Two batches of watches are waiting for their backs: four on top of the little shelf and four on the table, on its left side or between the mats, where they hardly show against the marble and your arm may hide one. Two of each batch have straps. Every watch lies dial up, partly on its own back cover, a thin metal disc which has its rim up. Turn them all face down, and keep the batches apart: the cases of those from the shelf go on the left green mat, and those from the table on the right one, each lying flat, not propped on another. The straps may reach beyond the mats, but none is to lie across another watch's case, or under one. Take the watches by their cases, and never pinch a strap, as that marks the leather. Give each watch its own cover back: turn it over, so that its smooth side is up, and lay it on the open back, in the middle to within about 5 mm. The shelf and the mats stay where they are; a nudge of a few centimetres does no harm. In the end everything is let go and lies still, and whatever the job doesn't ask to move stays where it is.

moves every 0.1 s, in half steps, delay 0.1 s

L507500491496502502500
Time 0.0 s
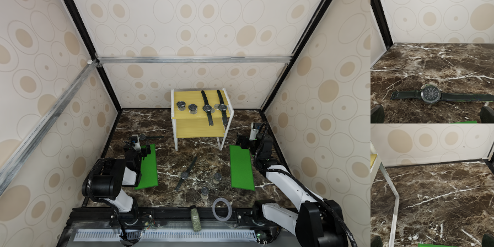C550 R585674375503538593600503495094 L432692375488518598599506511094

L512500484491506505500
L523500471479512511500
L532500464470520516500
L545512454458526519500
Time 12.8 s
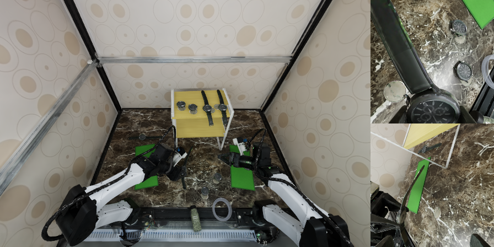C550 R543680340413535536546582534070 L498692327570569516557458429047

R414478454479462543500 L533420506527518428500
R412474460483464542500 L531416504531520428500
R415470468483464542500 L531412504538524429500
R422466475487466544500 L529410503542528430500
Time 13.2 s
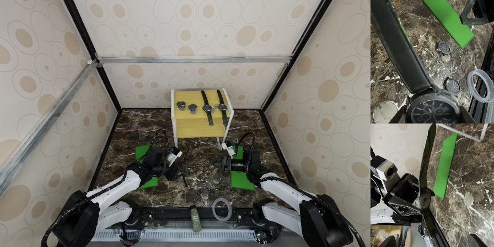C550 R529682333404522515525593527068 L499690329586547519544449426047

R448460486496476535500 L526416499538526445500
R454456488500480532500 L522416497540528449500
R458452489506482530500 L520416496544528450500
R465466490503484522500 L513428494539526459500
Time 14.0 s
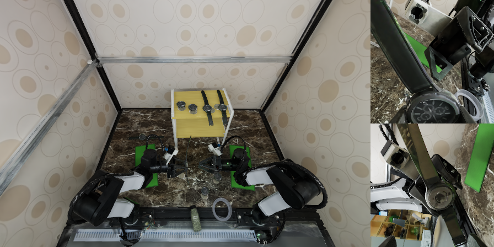C550 R516679329400503498502598521068 L503683332599512511515456411047

R475484509507502505500 L506446485534520478500
R475488511504502503500 L506448485532518480500
R475492511 L504452487528516482500
R477490511 L505458489524514485500
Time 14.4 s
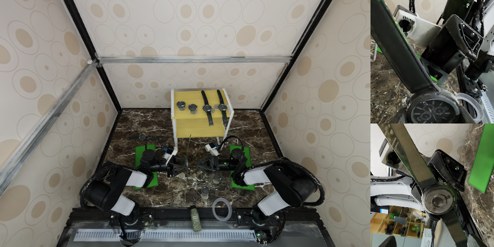C550 R513678329400502497502598522068 L504681332600505506507463407047

R481490512 L503460492521510489500
R487492512 L503462492519508492500
R491492511 L503464492517508492500
R491492509 L503464494515506492500
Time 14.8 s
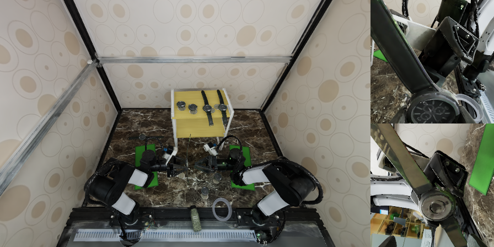C550 R512678330400502498502598522068 L504681331600503504505466406047

R493492509 L503466494515506492500
R493492509 L503470496511506495500
R493492507 L502476498509504495500
R497494504 L502482498506502497500
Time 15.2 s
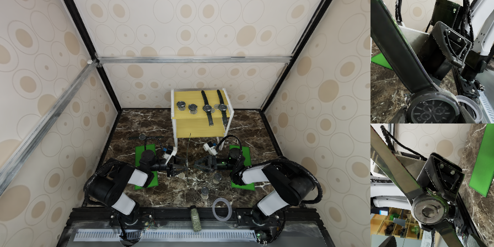C550 R511677331400502498501597523068 L504677331600500502502471404047

L500494500
hold
L500504502
L500506502
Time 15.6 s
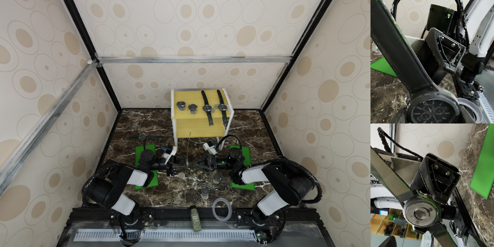C550 R511677331400501498501597523068 L504676330600499501501473404047

L500506502
L500506502
L500504502
hold
hold
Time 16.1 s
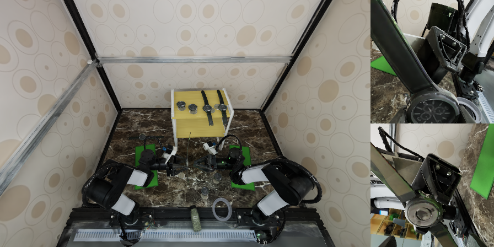C550 R511677331400501498501597523068 L504676330600499501501471404047

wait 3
R494498501
R490496499
R484492500
R478492499
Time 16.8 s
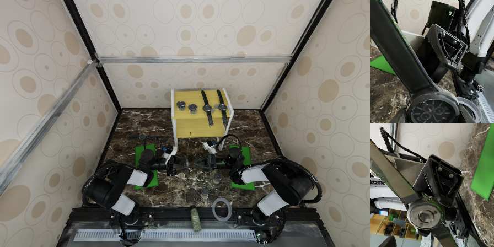C550 R510676331400500498500597525068 L504676330600500501501471404047

R476494499
R474498499
R476504499496502497500
R478506501496502497500
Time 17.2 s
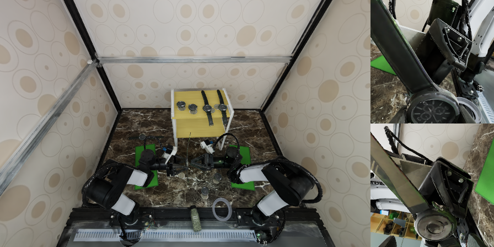C550 R506673331400499498499597526068 L504676330600500501501471404047

R482510502493502495500
R482510502493502495500
R482508500496502497500
R486510498496500497500
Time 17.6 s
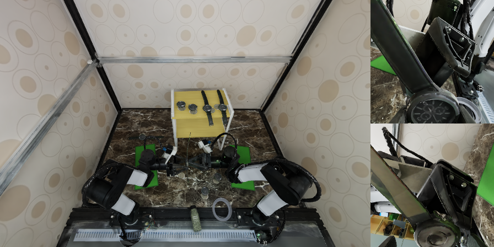C550 R504673331400500498499597526068 L504676330600500501501471404047

R488510499496500497500
R488508499
R490506499498500496495
R492508497496500497495
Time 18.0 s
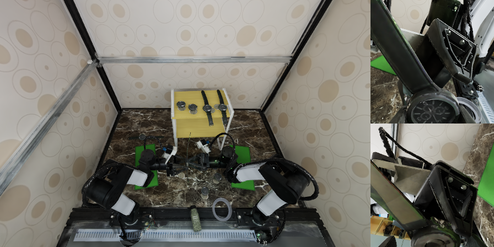C550 R502674331400500498500597525066 L504676330600500501501471404047

R496508499496502497492
R496508497498500496495
R498508496
R498506496
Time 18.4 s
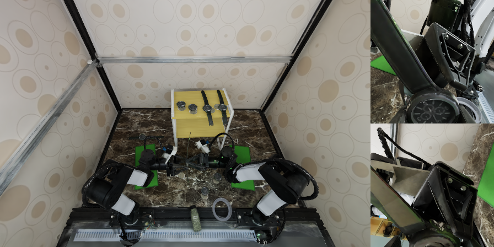C550 R502674331400501499500597525059 L504676330600499501501471404047

R498504498
hold
R500500498500500500495
R500498500500500500495
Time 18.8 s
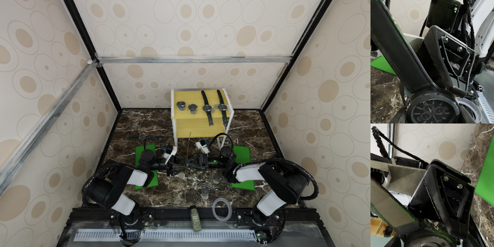C550 R501675331400502498502597523057 L504676330600499501501471404047

R500498500500500502490
R500498500500500502490
R500496500502500502490
R500498500502500502490
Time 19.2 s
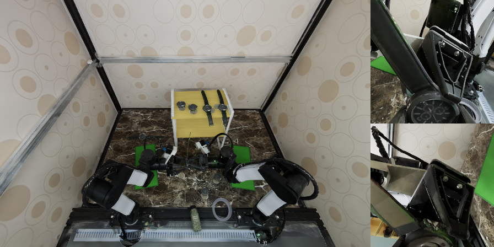C550 R501675331400502498501597524044 L504676331600499502501471404047

R502500500500500500490
R502500500500500500495
R502500500500500500495
R500500500500500500495
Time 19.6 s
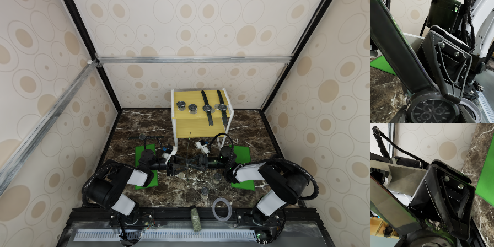C550 R501675331400502498501597524044 L504676331600499502501471404047

R500500500500500500505
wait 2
L500500500502500500514
L500500500500500500511
L500500500500500500507
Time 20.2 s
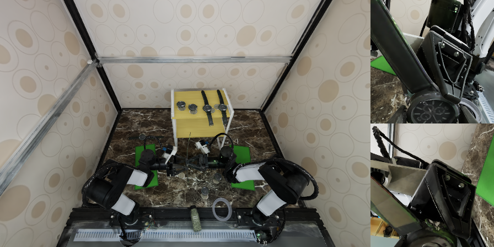C550 R501675331400502498501597524044 L504676331600499502501471404058

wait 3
R514500500 L488502499
R526500499 L474502499
R546504494501500496500 L466506500500498502500
R561508486503496494500 L465512492499498504500
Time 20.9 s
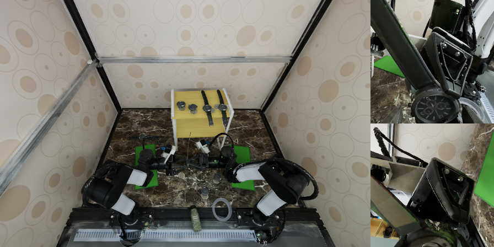C550 R504676332400503500503597523044 L501676333600499505504472404058

R561520468510490481500 L484526486496492513500
R553540455512484470500 L500542486493486523500
R549566442511480458500 L509558491491480537500
R552590435508480451500 L510574497488478548500
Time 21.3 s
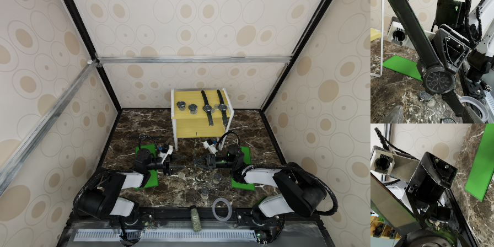C550 R512676329401511498510594532044 L500675332599504510511476403058

R540584449501484460500 L504572503487482542500
R551580455501484460500 L501576508490484546500
R562574462505482457500 L499578506492486551500
R553548469506486467500 L498558500495492541500
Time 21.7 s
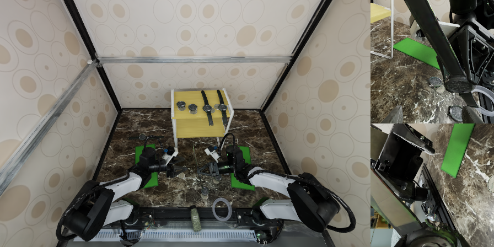C550 R519688324406532493528589536044 L502683333595524518523476406058

R561538472508482467500 L496556500499494544500
R573542473509482461500 L492564499500498548500
R591542483510480454500 L492568497501502556500
R599540482510478450500 L488570498503506558500
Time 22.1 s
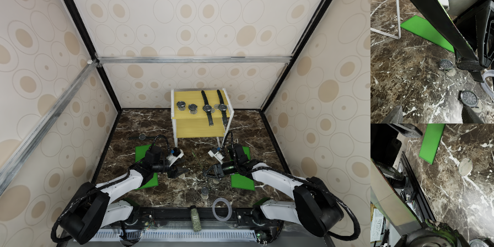C550 R528692325413549493541579545044 L503688334588542520530483406058

R575532471501480462500 L485560494500506546500
R576532466497480460500 L481562490500508546500
R583530472497480458500 L480560488500512548500
R566520478494484468500 L487546490501512538500
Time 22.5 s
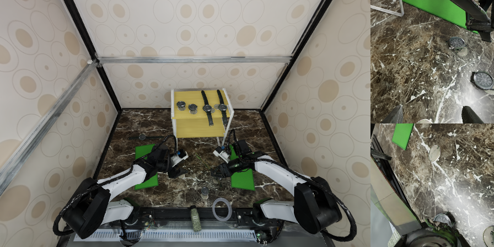C550 R540696326425566492552566554044 L501695335577560519530492405058

R572516483498484466500 L484544488501514540500
R578516482497482462500 L480546486501516544500
R564510480494486468500 L484538488501514538500
R571510487496486466500 L482538488499518540500
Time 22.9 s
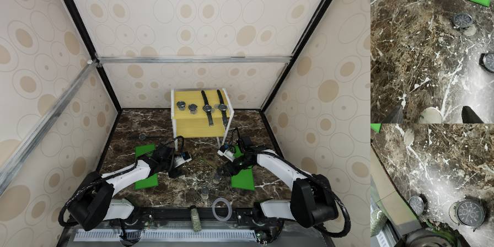C550 R550697330438578494560552561044 L501700335567573517525499403058

R577510486495484462500 L478540487499520544500
R565508484492488469500 L482534484498518536500
R571508489494488467500 L478536483499520538500
R577510490493486463500 L473538481497522543500
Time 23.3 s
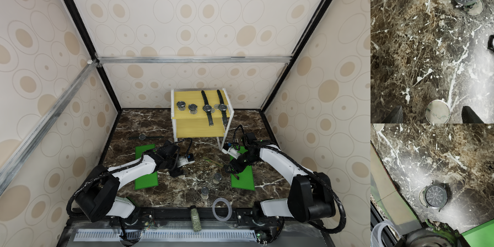C550 R559698334451587496564538567044 L500703335555582514518505402058

R565508486490488469500 L478532485496520537500
R569510491492488467500 L478530483497522539500
R576512493494488465500 L473532479495526541500
R565510488492490471500 L477528479494522535500
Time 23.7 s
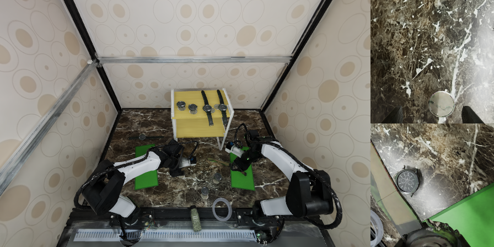C550 R570699338467594499565524572044 L499706336542590510507508401058

R566514492496490466500 L473530479493526539500
R564516492495488462500 L471528477493526543500
R551514492494490468500 L475524479493524537500
R547522492496492468500 L471524477493526539500
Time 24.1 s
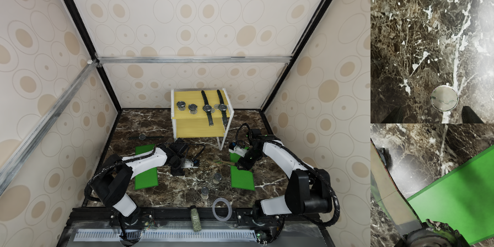C550 R578701340484599501564510576044 L499708336529595507494509401058

R542526495498492470500 L467526476491526539500
R533526490497494474500 L469524478490524535500
R524536479492496481500 L471522475490524535500
R515540472488496487500 L469520474490522533500
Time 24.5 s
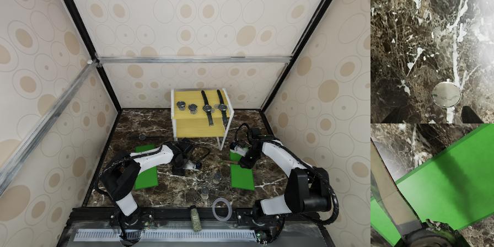C550 R583703344496600507563497578044 L497711337517598505483508402058

R508540469487498492500 L471516475490522531500
R506534469485498494500 L471516475490520530500
R502530469485500496500 L471516475489516526500
R502530469486500498500 L471516473489514524500
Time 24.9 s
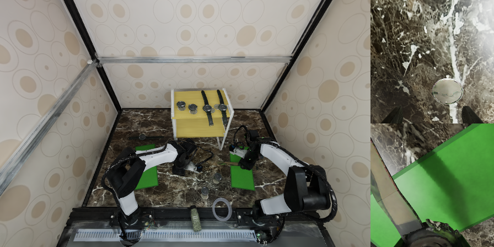C550 R584707344499600507562495578044 L497712337509600505474507404058

R502532466486500498500 L471518473489512522500
R502532464484500498500 L473516475490510519500
R500526464484500498500 L477512477490508517500
R500520466484500498500 L479510476490506513500
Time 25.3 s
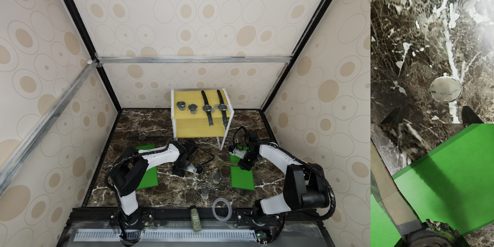C550 R585710344500600508562494578044 L496713337504600504471505405058

R500516464484500500500 L479508476490504513500
R502514464484502500500 L479508476489504511500
R501514462484502500500 L479508474489504511500
R501514462484502500500 L481508478489502511500
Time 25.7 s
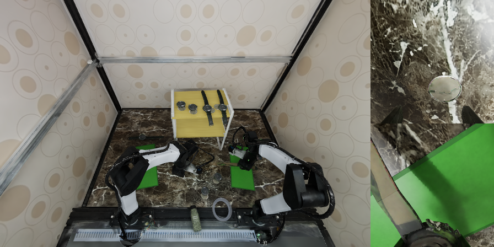C550 R584710344500600508561494579044 L495713336503600503469504405058

R502512464484502500500 L486506482493502509500
R501508472488502499500 L491504489495502505500
R500504482492500501500 L496500497
R499502488
